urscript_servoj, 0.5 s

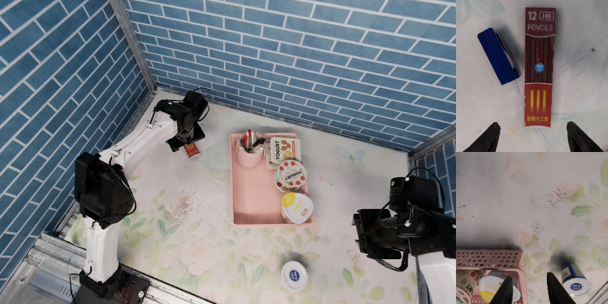R joints 2 95 90 -76 0 73, 328 -296 176, 13 0 -99, -94 -32 -13, 36. L joints -8 129 114 -64 -15 -55, 487 276 85, 22 24 -95, 74 -67 1, 72. Camera 153 -2 752, 45 15 -88, 32 -95 0
servoj([0.0414, 1.6608, 1.5654, -1.3301, 0.0061, 1.2686]) # right
rq_move(156) # right
servoj([-0.1413, 2.2579, 1.9931, -1.1093, -0.2702, -0.9671]) # left
rq_move(55) # left

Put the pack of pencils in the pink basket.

servoj([0.0356, 1.6355, 1.5446, -1.3331, -0.0009, 1.2428]) # right
rq_move(155) # right
servoj([-0.1533, 2.2823, 2.0111, -1.0918, -0.2759, -0.9667]) # left
rq_move(51) # left
